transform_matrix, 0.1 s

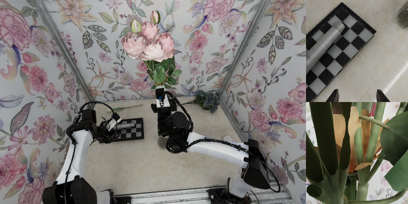R 348 6 452, 96 -8 26, -13 -98 17, 3. L 308 281 191, 39 -41 -83, -71 -70 1, 47. Camera -78 71 832, 69 -2 -72, -7 -100 -3
right matrix: -0.239 -0.131 0.962 0.348 0.202 -0.976 -0.082 0.006 0.950 0.175 0.259 0.452; gripper: 0.003
left matrix: 0.585 -0.712 0.387 0.308 -0.585 -0.702 -0.407 0.281 0.562 0.012 -0.827 0.191; gripper: 0.047

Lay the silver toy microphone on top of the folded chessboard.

right matrix: -0.254 -0.149 0.956 0.344 0.150 -0.982 -0.113 -0.009 0.955 0.114 0.272 0.429; gripper: 0.000
left matrix: 0.586 -0.712 0.387 0.308 -0.584 -0.702 -0.407 0.281 0.562 0.012 -0.827 0.191
